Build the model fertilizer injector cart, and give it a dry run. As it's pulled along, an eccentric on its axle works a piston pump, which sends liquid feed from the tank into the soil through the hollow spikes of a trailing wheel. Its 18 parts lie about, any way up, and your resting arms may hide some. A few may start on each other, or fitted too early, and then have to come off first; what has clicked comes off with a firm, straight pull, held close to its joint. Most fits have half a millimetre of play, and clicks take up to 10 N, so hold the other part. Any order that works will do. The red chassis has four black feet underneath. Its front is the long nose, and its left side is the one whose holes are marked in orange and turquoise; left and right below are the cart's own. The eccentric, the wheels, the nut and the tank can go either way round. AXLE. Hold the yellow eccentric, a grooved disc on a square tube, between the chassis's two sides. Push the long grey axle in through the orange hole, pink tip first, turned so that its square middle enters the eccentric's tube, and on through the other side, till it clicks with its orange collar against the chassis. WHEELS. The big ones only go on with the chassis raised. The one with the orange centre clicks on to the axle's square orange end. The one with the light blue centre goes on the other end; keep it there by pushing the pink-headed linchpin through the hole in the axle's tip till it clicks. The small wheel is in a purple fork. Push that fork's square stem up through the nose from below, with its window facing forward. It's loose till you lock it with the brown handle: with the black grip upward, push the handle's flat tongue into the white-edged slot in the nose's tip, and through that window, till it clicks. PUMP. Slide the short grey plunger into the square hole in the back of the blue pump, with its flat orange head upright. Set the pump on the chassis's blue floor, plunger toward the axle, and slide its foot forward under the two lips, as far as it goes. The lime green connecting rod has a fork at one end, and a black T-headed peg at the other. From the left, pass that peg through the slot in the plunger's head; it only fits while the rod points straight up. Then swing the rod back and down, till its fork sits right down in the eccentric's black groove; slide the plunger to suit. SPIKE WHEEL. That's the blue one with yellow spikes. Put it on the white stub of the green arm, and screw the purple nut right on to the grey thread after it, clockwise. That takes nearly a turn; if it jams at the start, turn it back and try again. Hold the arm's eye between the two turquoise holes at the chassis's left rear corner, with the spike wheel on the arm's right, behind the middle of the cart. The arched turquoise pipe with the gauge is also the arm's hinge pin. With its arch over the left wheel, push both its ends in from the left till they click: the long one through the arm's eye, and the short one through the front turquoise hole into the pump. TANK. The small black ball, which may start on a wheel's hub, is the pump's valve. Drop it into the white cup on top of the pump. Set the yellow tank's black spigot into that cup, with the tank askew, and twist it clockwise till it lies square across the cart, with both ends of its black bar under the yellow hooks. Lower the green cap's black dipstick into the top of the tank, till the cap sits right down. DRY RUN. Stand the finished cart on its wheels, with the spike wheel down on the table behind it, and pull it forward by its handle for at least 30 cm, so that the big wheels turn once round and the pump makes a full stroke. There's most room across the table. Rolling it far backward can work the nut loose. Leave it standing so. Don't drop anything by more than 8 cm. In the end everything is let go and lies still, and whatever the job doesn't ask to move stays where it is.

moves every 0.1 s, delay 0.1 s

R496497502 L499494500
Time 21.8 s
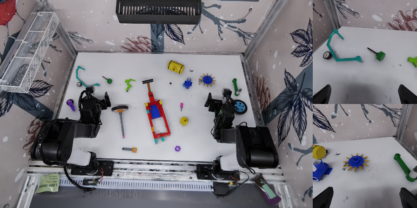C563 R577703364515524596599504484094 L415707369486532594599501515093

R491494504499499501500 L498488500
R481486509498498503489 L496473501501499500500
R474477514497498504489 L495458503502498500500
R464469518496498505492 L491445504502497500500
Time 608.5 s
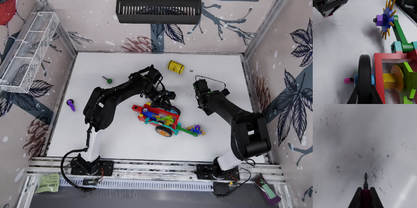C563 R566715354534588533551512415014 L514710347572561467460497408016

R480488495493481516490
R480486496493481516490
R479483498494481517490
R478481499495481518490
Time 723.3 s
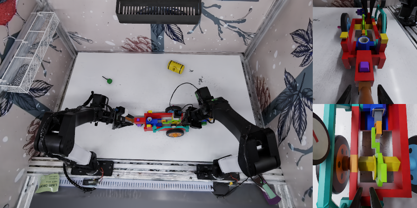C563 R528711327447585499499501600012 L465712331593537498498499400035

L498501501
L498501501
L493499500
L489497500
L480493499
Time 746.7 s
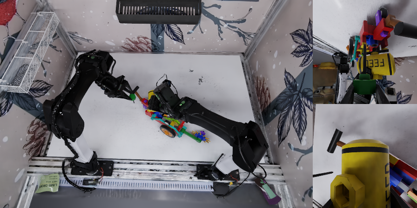C563 R492693346456576548587549500060 L467680348569570481529497596029

R499510501
R499510501
R499511501
R499513501
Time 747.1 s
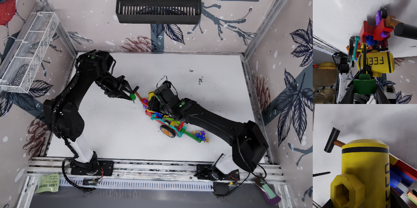C563 R492694346456576548587550501060 L467680348568570481529498596029

R499513501
R499512501
R499510501
R499509501
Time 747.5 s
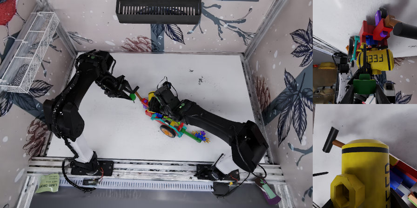C563 R492695346456575549586550501060 L467680349569570481529497596029

R500509501
R500509501
R500509501
R500508500
R500506500
R500503500
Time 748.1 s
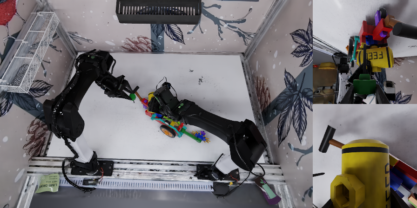C563 R492697346456576548587549501060 L467680349568570481529497596029

R501502500
hold
R500502499
R500502499
hold
R501502499
R501502499
R501502499
R501502499
R502502501500502499490
R504502502500505499490
R505502503500507499490
R506503504500509498490
R506503504500511498490
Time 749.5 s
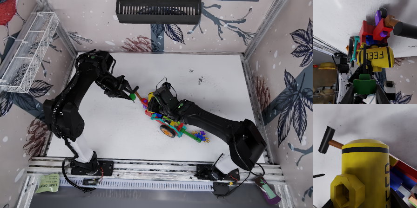C563 R492697347457576549587550498060 L467680349568570481529497596029

R507503504500512498490
R508503504499514498490
R508503504499515497490
R509503504499516497490
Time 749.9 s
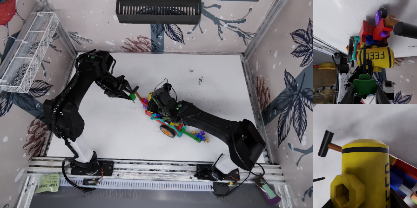C563 R491697347461575553586551492060 L467680349568570481529497596029

R510504503499517497490
R511504502499517497490
R511504501498518496490
R511505501498518496490
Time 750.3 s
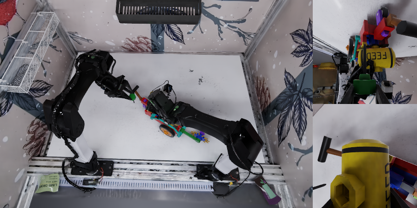C563 R491697347467575557583552481060 L467680349568570481529497596029

R512505501498518495490
R512505500498517496490
R512505499498517495490
R512505499498517495490
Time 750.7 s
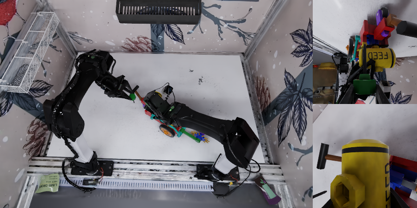C563 R490697348474575561580551470060 L467680349568570481529497596029

R512505499498517495490
R512505498498516496490
R511505498498516496490
R511505498498515496490
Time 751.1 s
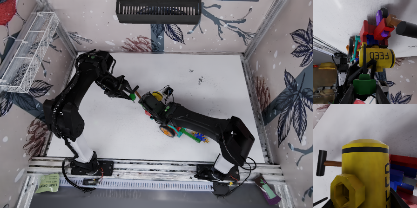C563 R490697348482575563576551460060 L467680349568570481529497596029

R510505498498514496490
R509505498498512496490
R508504497498512496490
R507504498498510496490
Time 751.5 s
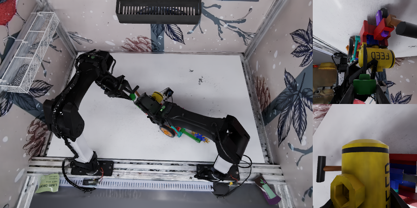C563 R490697348489575565572551453060 L467680349568570481529497596029

R507504498498510496490
R504503498498507497490
R502503498498505497490
R502503498499503497490
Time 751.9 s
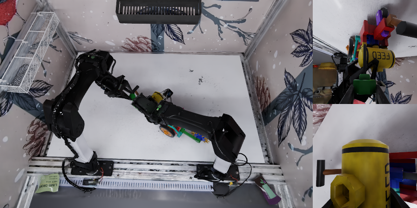C563 R489697348493576565569551448060 L467680349568570481529497596029

R503503497499503497490
R503503497499502497490
R504503497498502497490
R504503497498502498490
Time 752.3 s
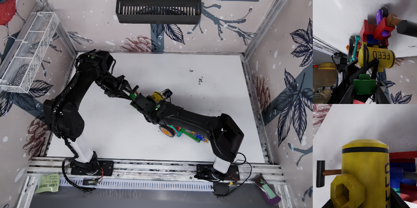C563 R489697348494575565569550448060 L467680349568570481529497596029

R504503497498502498490
R503502497
R503502497
R502502497
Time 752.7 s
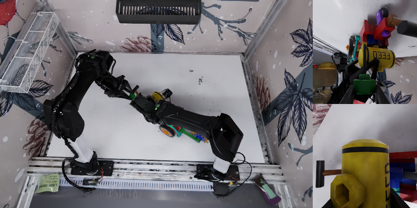C563 R489697348495576565569550447060 L467680349568570481529497596029

R502502498
R501502498
R501502498
R501502498
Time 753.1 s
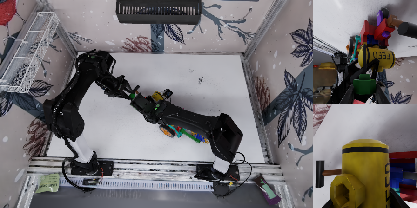C563 R490697348496576565569549446060 L467680349568570481529497596029

R500502498
R500502498
R500502498
R500502498
R500502498
R500502498
R500502498499500500521
R500502498499500500521
R500502498499499499518
R497495503503498501500
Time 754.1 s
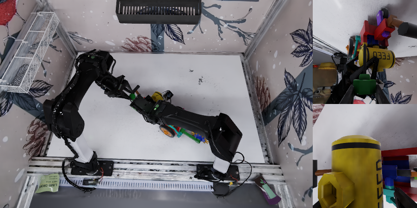C563 R490700346498579562569546444079 L467680349568570481529497596029

R497492506504498501500
R498492506504499501500
R498491504504499501500
R499489502503499501500
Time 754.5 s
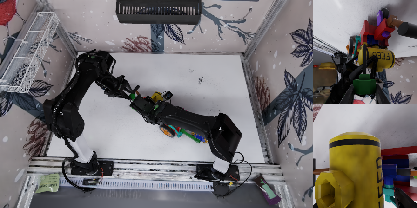C563 R490700346498578562569546444079 L467680349568570481529497596029

R500488500503500501500
R500486498503500501500
R500483496503500501500 L504496500
R502479494503500501500 L508492500
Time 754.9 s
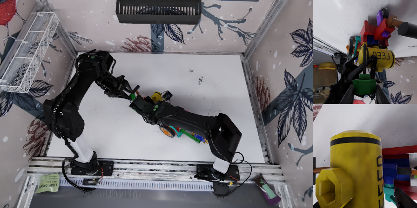C563 R489700345497579562570545445079 L467679349568570481530497595029

R502475493503501502500 L517484501
R503471492504502503500 L524478502498498500490
R502469493504502503500 L529473503497497500490
R503469493504502503500 L531471502495496500490
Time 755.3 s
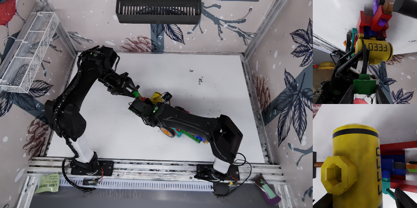C563 R489697342497579561571545446079 L475672349569570482531494595029

R503471495504502503500 L528474502494495501490
R504469493504503503500 L527475501494495501490
R503466491504503503500 L527475501493495502490
R503469493504503503500 L519484501494495502490
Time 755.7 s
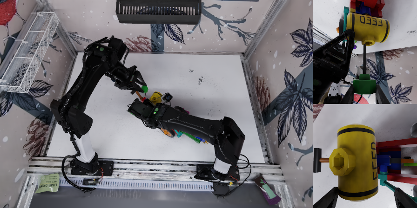C563 R490693339497579561572544446079 L485662350570569482530495595029

R508470495503503503500 L516495500494495502490
R514471497503503503500 L513505499494495502490
R523470501501503502500 L513518503496496502490
R529468504501503502500 L514529505497497501490
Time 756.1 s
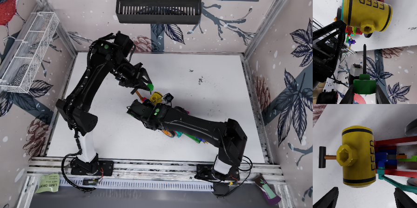C563 R491688336497579562571545446079 L490660349569570481527499596029

R538471509499503501500 L509526506499497501490
R544476511497503500500 L505510507502498499490
R540483509496501499500 L503495507506498498490
R540489506495500498500 L501492504505499498490
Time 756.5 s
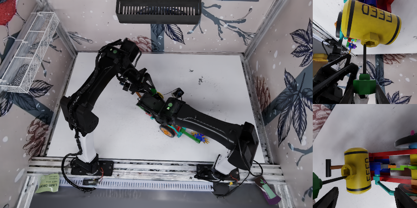C563 R503681340499579561567545442079 L492669349568570478526504596029

R540491506495499498500 L500493503504499498490
R541491506495499498500 L500493502503499499490
R544490508495499498500 L499493501503499499490
R543492507495498499500 L499494500
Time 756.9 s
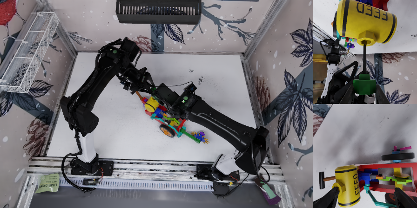C563 R516679343502583556567541438079 L493669350568570480526502597029

R542495506494498498500 L499495499
R541498506494497498500
R540500506494497499500 L500502500
R539501506495497499500 L500504500
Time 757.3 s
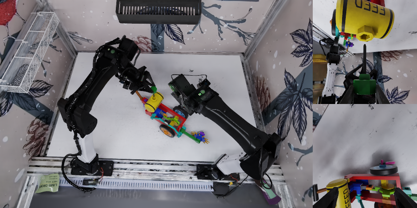C563 R531679346505586551566535434079 L492666350569570482525500597029

R537502506495497499500 L500504500
R532501505496496500500 L500504500
R528501504497496500500 L500503500
R523500503498496500500
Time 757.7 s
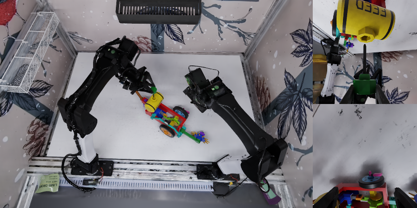C563 R543681348507589545566530431079 L492667350569570482525500597029

R512497502500496501500
R509497502500497501500
R509497502
R511496503
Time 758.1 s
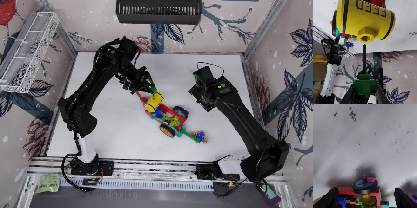C563 R547682349506590543567528432079 L492667350569570482525500597029

R511496503
R509495503502499501500
R508495503
R508495504502499502500
